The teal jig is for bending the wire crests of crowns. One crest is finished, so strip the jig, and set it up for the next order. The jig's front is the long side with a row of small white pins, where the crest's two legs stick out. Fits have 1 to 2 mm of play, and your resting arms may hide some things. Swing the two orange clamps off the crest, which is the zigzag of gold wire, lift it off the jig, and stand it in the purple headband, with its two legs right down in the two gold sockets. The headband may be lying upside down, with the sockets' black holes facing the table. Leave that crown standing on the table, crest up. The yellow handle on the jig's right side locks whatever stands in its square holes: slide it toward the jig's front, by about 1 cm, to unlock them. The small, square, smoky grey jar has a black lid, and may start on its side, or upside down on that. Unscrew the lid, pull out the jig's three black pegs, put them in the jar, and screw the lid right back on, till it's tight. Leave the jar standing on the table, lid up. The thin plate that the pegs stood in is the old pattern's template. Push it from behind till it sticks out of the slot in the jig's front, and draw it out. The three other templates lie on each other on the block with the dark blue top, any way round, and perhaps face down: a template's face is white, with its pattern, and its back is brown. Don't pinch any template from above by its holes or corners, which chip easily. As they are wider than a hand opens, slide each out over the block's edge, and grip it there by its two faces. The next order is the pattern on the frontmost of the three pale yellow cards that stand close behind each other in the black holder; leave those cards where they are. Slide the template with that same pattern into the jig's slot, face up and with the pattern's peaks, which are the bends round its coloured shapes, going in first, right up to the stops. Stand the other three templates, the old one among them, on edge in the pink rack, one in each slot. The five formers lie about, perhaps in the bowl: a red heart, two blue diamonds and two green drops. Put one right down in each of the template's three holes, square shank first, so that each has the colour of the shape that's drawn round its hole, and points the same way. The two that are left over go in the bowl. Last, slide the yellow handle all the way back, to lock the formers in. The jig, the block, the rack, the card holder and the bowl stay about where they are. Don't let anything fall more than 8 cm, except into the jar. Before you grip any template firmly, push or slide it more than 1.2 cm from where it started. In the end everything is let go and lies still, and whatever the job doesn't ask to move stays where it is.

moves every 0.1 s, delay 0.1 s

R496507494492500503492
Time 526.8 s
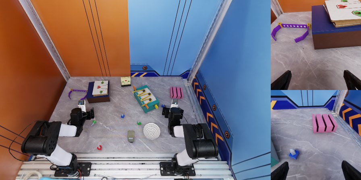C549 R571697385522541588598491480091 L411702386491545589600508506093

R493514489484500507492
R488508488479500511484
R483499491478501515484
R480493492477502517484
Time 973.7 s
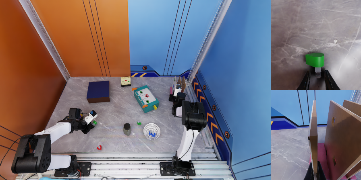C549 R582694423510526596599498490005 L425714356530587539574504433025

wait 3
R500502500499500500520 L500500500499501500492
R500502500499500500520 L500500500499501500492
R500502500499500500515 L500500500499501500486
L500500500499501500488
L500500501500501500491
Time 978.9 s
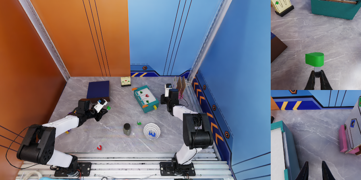C549 R554687408489557581599504511035 L454694377562558553564502423009

R457494484481490503513 L537471527516508484492
R468497485484492503500 L528475521513506488492
R469496485484492502500 L528475519513507488492
R467495484484492502500 L529474520514507487492
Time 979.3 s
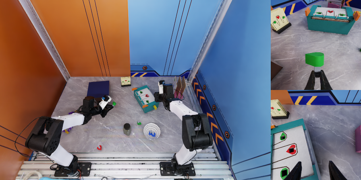C549 R542683405479567572598509520047 L464689384571544554559503420009

R460490485483491502500 L534476522514508486492
R466494486485492502500 L527480516512507489492
R467499486484492502500 L527478516512507488492
R467505485481492501500 L528475517513507488492
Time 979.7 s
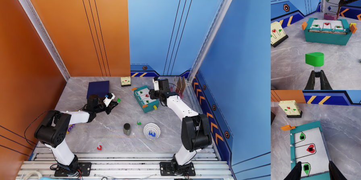C549 R531674404471570565595513528047 L473687390578533553555504417009

R461503486480490501500 L533476520514507487492
R468506487483491501500 L525481514511506489492
R469505487484492501500 L525482514511506489492
R469505489484492500500 L527483516511507489492
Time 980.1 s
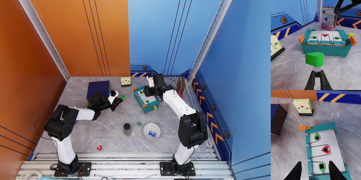C549 R521670403465574558592517534047 L480685394583524551552504415009

R464500493485491500500 L532485520512507489492
R463498495488491501500 L531488517511507489492
R469502495489493501500 L525488513510506491492
R477507496490495500500 L519488511509505492492
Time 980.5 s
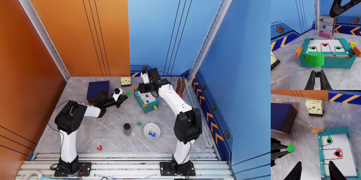C549 R510663404458575552589521541047 L491684401587512547547506412009

R481510497491496499500 L516487509508504493492
R483511497491496499500 L513490507507504494492
R487512497492497499500 L509493504506503495492
R490516497492498499500 L508495503505503496492
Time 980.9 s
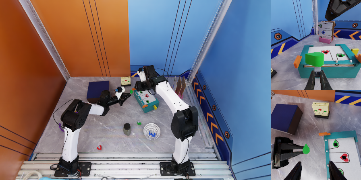C549 R506661405456575550587522543047 L495682404589507546545507411009

R492520496492498498500 L507495503505502496492
R491523498492498498500 L508495503506502496492
R490523498492498498500 L509495503506502496492
R490522499492498498500 L508496504505502496492
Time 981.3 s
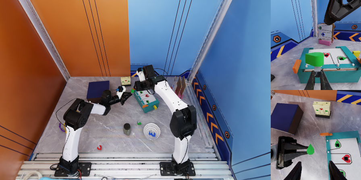C549 R505663406456576548587523543047 L497682406589504545544508411009

R491520499493498498500 L506496503505502497492
R492517498494498499500 L503496502504502498492
R494516497494498499500 L502496500504502498492
R494515496494498499500 L501497499504501498492
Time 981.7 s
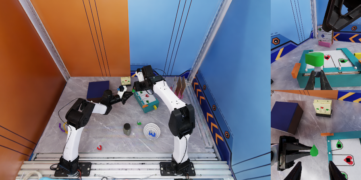C549 R504664406456577547587523543047 L498681407590502544543509410009

R495515497494498498500 L500499499503501498492
R495515497494499498500 L500500498503501499492
R495515497494499498500 L500500499503501499492
R496514496495499498500
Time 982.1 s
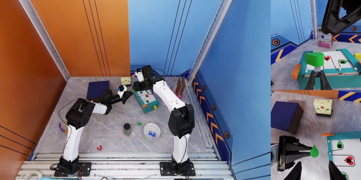C549 R503666406456577546587524543047 L498681407590501543543509410009

R498509496496499499500
R500503497
hold
hold
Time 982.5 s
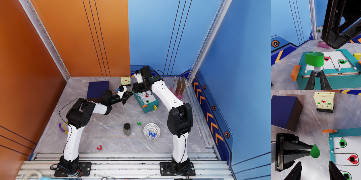C549 R502668405457580542587524543047 L499681406590499543542510410009

hold
R500498501
hold
hold
hold
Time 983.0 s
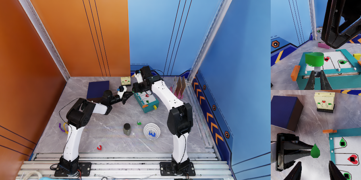C549 R502668405457579543587524543047 L499681406590499543542511410009

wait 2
R497505505501500500500
R494508508502499499500
R493510510503499499500
R492510510503499499500
R492507509503499499500
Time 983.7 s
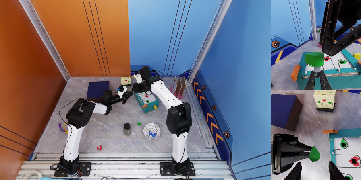C549 R501671406457580542587524543047 L499681406590499543542511410009

R493506509503500499500
R494507509
R495506509
R496505508
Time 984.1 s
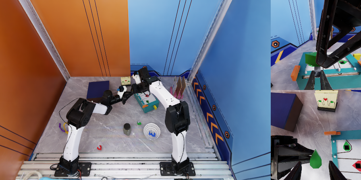C549 R499673407456580541586524544047 L499681406590499543542511410009

R497504507
R498503506
R499504505
R500503504
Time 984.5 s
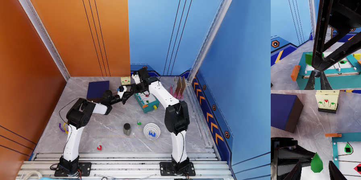C549 R498674408456579542586524545047 L499681406590499543542510410009

R500503504
R500503504
R500504503
R501504502
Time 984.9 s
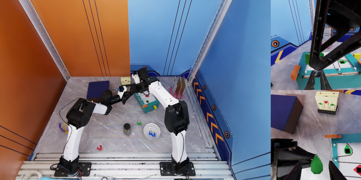C549 R498674409457579544587523545047 L499681406590499543542510410009

R501504501
R501504499
R501504499
R501504498
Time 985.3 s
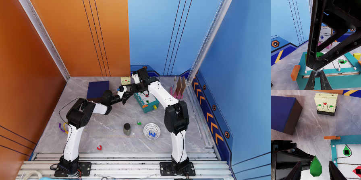C549 R498674409457579544587522544047 L499681406590499543542510410009

R501502499
hold
hold
R500500499499499500492
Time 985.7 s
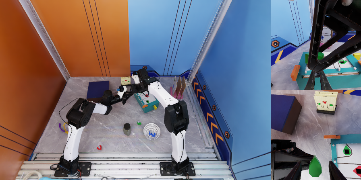C549 R498675409457579544587522544047 L499681406590499543542510410009

R500500499499499500492
R500500499499499500484
R500498499499500500484
R500497499500500500484
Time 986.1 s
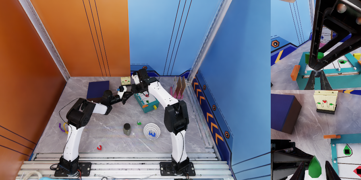C549 R498675409458580543587522544028 L499681406590499543542510410009

R500497499500500501484
R500496500500500501486
R500496500501500501487
R499496500501499500492
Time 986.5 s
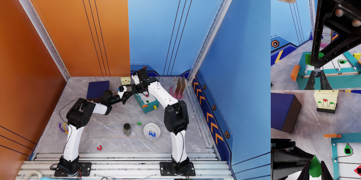C549 R498675409458580543587522544019 L499681406590500543542510410009

R499496500501499500492
R499496500500500501492
R500497500
R500497500
R499497500
R499497500
R499497500
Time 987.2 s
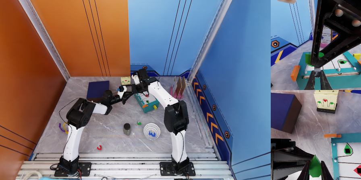C549 R498675409458580543587522544019 L499681406591499542542511410009

R499498500
R498498500
R498499500
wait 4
L500501499499500500530
L500501499499500500530
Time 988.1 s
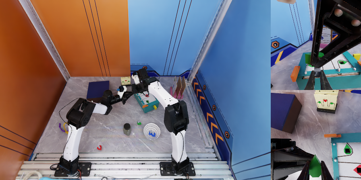C549 R498675409457579542586523545019 L499681406591499542542511410027

L500501500499500500521
R502501501
R502501502
R502501502
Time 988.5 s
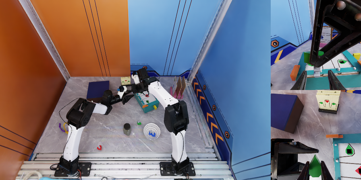C549 R498674409456579542586524545019 L499681406591500542542510410038

R502502501 L501497498501501499500
R502501501 L501495497502502499500
R502501501 L493496495
R502501501 L486497495502500499500
R502501501 L484498492
R502501501 L482495494
L486487496503500498500
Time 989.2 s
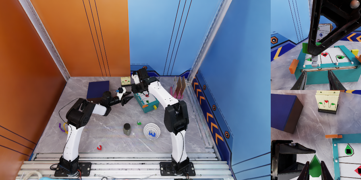C549 R498674409457579543586523545019 L496685405591502542542508410038

L489483495504500498500
L491482493504500498500
L490481493505500498500
L489480494505500498500
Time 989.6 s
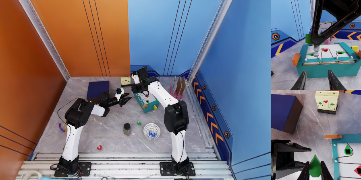C549 R498674409457579543587523544019 L493686404590503543543507410038

L488480495505500498500
L490481495505500498500
L494481496505501498500
L496481496505501498500
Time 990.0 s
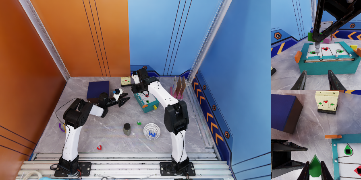C549 R498674409457579543587523544019 L491686403590503544543507410038

L497481496505501498500
L497481497505501498500
L497481497505501498500
L497483498504500498500
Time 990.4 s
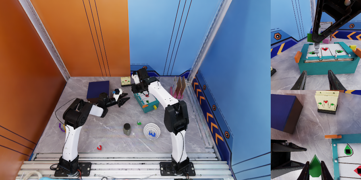C549 R498674409457579543587523544019 L490684403590502543543509410038

L498489498503500499500
L499497499
L500502500
L500503500
